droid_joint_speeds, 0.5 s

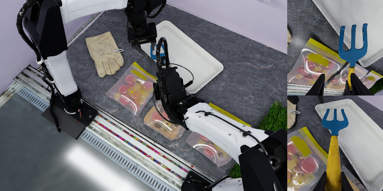R joints 61 93 48 3 20 6, 260 36 98, 64 45 -62, 65 -75 13, 24. L joints -20 99 86 -68 10 -57, 318 156 145, 8 -22 -97, 58 -78 23, 43. Camera -89 -78 712, 37 22 -90, 53 -85 1

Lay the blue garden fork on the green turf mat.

[-0.16, -0.36, -0.31, -0.02, -0.01, 0.02, 0.86, 0.25, -0.02, -0.15, 0.08, 0.28, 0.48, 0.52]
